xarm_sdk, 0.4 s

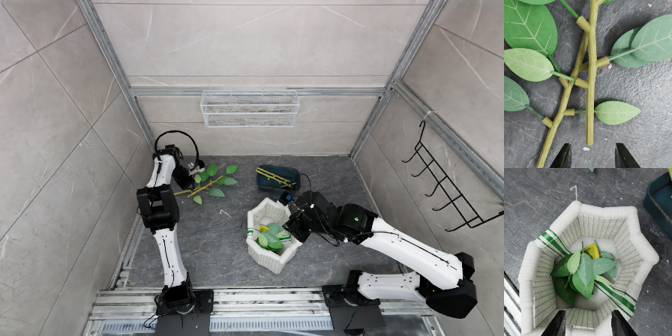R 184 -68 249, 41 44 -80, 72 -69 -1, 37. L 471 347 93, 13 -21 -97, -79 -61 3, 35. Camera -127 77 902, 65 -3 -76, -4 -100 1
right.set_servo_cartesian([183.8, -68.1, 249.4, -179.5, -36.8, 45.9])
right.set_gripper_position(339)
left.set_servo_cartesian([470.7, 347.0, 93.3, 178.4, -14.1, -51.7])
left.set_gripper_position(320)

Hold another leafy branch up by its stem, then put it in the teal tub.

right.set_servo_cartesian([183.9, -68.1, 249.4, -179.5, -36.9, 45.8])
right.set_gripper_position(350)
left.set_servo_cartesian([472.3, 346.9, 60.0, 179.0, -14.7, -55.0])
left.set_gripper_position(329)
